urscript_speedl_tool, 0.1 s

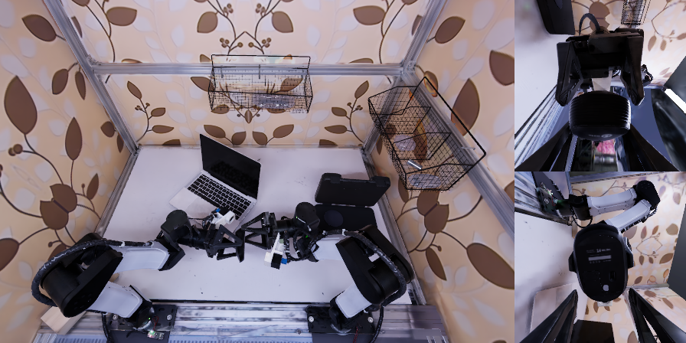R -38 697 327, -99 -2 -14, 0 -100 9, 65. L -61 696 285, 97 1 -23, 2 -100 2, 57. Camera 888, -1 77 63, 100 1 0

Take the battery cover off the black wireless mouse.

speedl(in_tool([0.000, 0.000, 0.000, 0.00, 0.00, 0.00]), a=5) # right
rq_move(79) # right
speedl(in_tool([0.000, 0.000, 0.000, 0.00, 0.00, 0.00]), a=5) # left
rq_move(210) # left
